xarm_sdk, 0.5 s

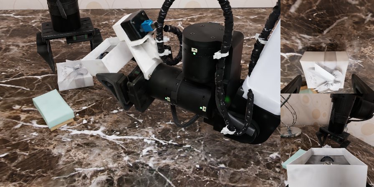R 269 51 110, 62 78 -11, 78 -59 20, 70. L 380 156 41, -2 0 -100, 26 -96 -1, 85. Camera -146 9 397, 76 0 -65, 0 -100 -1
right.set_servo_cartesian([268.7, 51.0, 110.4, 119.1, -76.6, 113.1])
right.set_gripper_position(628)
left.set_servo_cartesian([379.6, 155.8, 41.2, -179.7, 0.9, 15.2])
left.set_gripper_position(758)

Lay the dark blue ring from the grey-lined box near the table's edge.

right.set_servo_cartesian([268.7, 51.0, 110.5, 118.7, -76.7, 113.4])
right.set_gripper_position(592)
left.set_servo_cartesian([344.3, 138.7, 157.1, -189.5, -0.9, -3.5])
left.set_gripper_position(756)
